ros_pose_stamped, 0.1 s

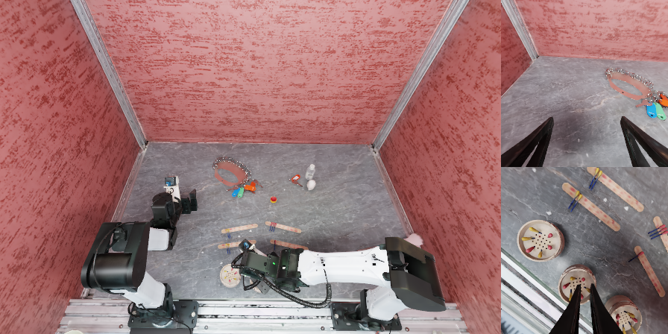R 117 13 67, 32 22 -92, 71 -70 8, 13. L 388 308 99, 93 -2 -37, 0 -100 7, 92. Camera -124 56 882, 63 -1 -77, 1 -100 1
right_pose: {position: {x: 0.1168, y: 0.0128, z: 0.0666}, orientation: {x: -0.902, y: -0.384, z: -0.196, w: 0.038}}
right_gripper: {position: 0.0128}
left_pose: {position: {x: 0.3882, y: 0.3081, z: 0.0987}, orientation: {x: 0.827, y: 0.021, z: 0.561, w: 0.029}}
left_gripper: {position: 0.0922}

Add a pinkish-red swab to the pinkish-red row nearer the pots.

right_pose: {position: {x: 0.1169, y: 0.0142, z: 0.0548}, orientation: {x: -0.901, y: -0.383, z: -0.199, w: 0.039}}
right_gripper: {position: 0.0131}
left_pose: {position: {x: 0.3883, y: 0.3081, z: 0.0989}, orientation: {x: 0.827, y: 0.021, z: 0.561, w: 0.029}}
